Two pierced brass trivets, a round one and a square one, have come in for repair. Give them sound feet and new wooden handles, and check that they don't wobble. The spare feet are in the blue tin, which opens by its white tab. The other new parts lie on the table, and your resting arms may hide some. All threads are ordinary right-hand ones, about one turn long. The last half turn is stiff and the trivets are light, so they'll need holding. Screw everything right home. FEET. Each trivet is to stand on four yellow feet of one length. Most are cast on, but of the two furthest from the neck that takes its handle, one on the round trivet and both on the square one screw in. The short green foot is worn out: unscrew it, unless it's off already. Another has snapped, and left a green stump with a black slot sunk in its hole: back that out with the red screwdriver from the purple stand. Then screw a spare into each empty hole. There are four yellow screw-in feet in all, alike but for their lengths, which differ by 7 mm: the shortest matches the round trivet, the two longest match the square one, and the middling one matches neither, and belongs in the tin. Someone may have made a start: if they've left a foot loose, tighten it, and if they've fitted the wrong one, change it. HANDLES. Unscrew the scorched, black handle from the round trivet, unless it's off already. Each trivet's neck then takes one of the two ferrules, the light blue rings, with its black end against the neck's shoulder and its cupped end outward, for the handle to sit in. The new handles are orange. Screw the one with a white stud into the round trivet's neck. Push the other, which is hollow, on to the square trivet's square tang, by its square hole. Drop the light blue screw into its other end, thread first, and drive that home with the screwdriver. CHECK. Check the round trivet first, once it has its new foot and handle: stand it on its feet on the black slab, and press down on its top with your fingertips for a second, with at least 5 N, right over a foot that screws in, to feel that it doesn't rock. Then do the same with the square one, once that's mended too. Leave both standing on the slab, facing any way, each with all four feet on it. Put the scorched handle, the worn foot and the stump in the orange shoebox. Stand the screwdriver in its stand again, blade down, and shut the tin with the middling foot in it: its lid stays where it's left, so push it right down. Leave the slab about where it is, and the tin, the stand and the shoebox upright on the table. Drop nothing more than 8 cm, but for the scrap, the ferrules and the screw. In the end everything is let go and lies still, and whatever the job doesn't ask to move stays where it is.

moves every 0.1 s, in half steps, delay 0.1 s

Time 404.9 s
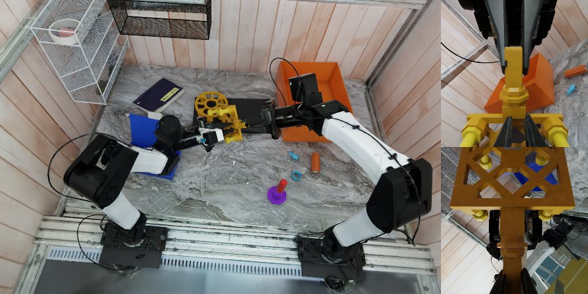C559 R519661368409540508524567430015 L513670373596495528524566429000

R488492484499492504490 L511484499505504497500
R488494484499492504490 L511484499505504497500
R488492484498492506490 L509484498505502497500
R489492482498490506490 L509484497505502497500
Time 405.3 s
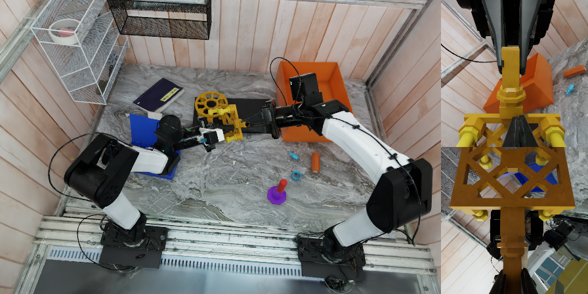C559 R519661368409541508524567430015 L513670373596495528524566429000

R489492482498490506490 L509482497505504497500
R489492482498490506490 L509484497505504497500
R489492482498490506490 L509482497505502497500
R489492482498490506490 L509482497505502497500
R489492482498490506490 L509482497505504497500
R489492482498490506490 L509482497505504497500
R489492482498490506490 L509482498505502497500
R489492482498490506490 L509482497505502497500
R489492482498490506490 L509484497505504497500
R489492482498490506490 L509482497505504497500
R488492484498490506490 L509482497505504497500
R488492484498490506490 L509482497505504497500
R489492482498490506490 L495478490505504497500
R489492482498490506490 L484474483505502497500
R489492482498490506490 L480474482505502497500
R488492484498492506490 L473472479506502495500
R491496489499494504490 L470474481507502496500
R495498494 L472476481506502495500
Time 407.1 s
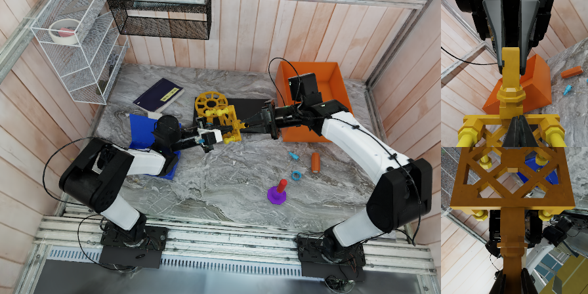C559 R518660366408538504525568431015 L511669371596496527523566429000

L472478483506500495500
R503504503 L474480488
R504506507 L479484492503498497537
R507508510502506494490 L485486494503500497537
